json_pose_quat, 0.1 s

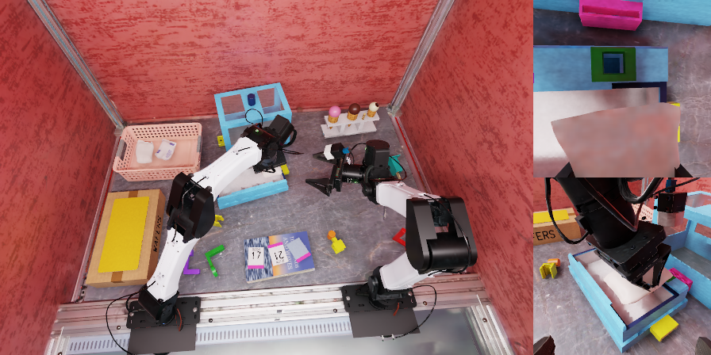R 347 -153 167, 36 91 -22, 93 -37 1, 88. L 428 -20 96, 40 -5 -92, 21 -97 14, 52. Camera -119 4 887, 53 -1 -85, -6 -100 -2
{"right": {"position": [0.347, -0.153, 0.167], "rotation": [0.349, -0.643, -0.442, -0.520], "gripper": 0.088}, "left": {"position": [0.428, -0.020, 0.096], "rotation": [0.048, 0.972, 0.120, 0.198], "gripper": 0.052}}

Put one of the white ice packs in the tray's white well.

{"right": {"rotation": [0.349, -0.643, -0.441, -0.519], "gripper": 0.089}, "left": {"position": [0.430, -0.017, 0.093], "rotation": [0.054, 0.972, 0.121, 0.196], "gripper": 0.047}}
